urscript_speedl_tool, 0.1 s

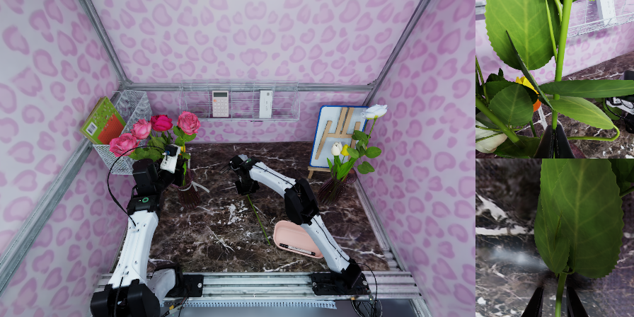R 36 871 492, -1 100 8, 97 -1 26, 21. L -218 589 469, 32 30 90, 92 13 -37, 4. Camera 885, -1 77 63, 100 1 0

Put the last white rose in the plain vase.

speedl(in_tool([-0.002, 0.000, 0.003, 0.00, 0.00, 0.00]), a=5) # right
rq_move(198) # right
speedl(in_tool([-0.077, 0.004, 0.000, 0.00, 0.00, 0.00]), a=5) # left
rq_move(255) # left
